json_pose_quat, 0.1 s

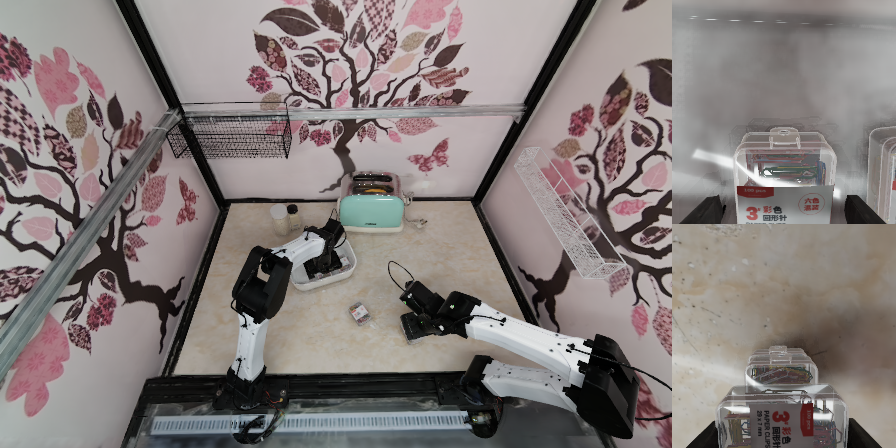R 159 -170 79, 27 6 -96, 25 -97 1, 68. L 372 112 33, 16 3 -99, 35 -94 3, 70. Camera -128 62 886, 65 0 -76, -2 -100 -1
{"right": {"position": [0.159, -0.170, 0.079], "rotation": [0.012, -0.982, -0.125, -0.140], "gripper": 0.068}, "left": {"position": [0.372, 0.112, 0.033], "rotation": [0.000, -0.981, -0.177, -0.080], "gripper": 0.070}}

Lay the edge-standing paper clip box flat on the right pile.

{"right": {"position": [0.158, -0.169, 0.078], "rotation": [0.014, -0.982, -0.128, -0.137], "gripper": 0.057}, "left": {"position": [0.371, 0.113, 0.024], "rotation": [0.002, -0.982, -0.176, -0.069]}}
